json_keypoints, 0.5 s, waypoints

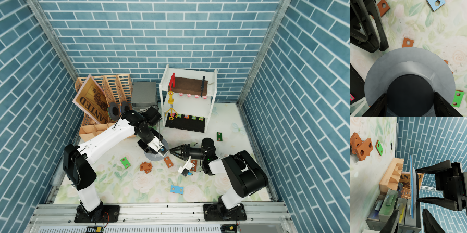R 251 -55 154, 13 99 -5, -17 8 98, 33. L 265 31 176, 0 -27 -96, -71 68 -19, 62. Camera -128 -60 894, 64 -1 -77, -1 -100 1
{"right": {"points": [234.6, -174.1, 160.5, 255.1, -57.4, 127.7, 245.9, -53.2, 180.1]}, "left": {"points": [265.1, 62.6, 291.8, 235.9, 58.5, 168.5, 293.8, 2.8, 183.8]}}

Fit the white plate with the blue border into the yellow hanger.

{"right": {"points": [240.6, -153.9, 164.0, 263.7, -37.5, 131.6, 254.0, -33.3, 184.3]}, "left": {"points": [264.2, 61.7, 291.5, 237.4, 56.7, 168.5, 291.6, 4.6, 182.6]}}
